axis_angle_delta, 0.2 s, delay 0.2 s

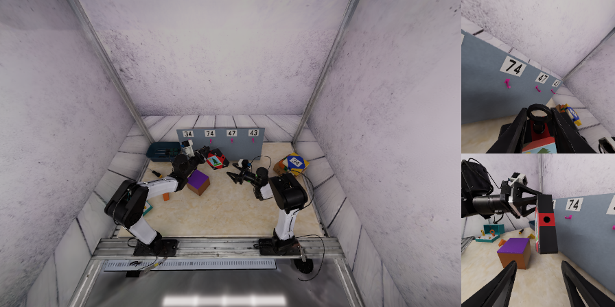R 364 -72 176, 46 89 2, 89 -46 -6, 64. L 446 76 262, 86 -51 2, -41 -66 63, 33. Camera -142 -67 893, 66 0 -75, 0 -100 0

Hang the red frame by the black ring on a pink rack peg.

right rotation: -0.59 0.37 -0.72 0.2; gripper: 6.5
left position: 3.1 -0.6 -5.1; rotation: 0.90 -0.12 0.42 39.3; gripper: 0.0
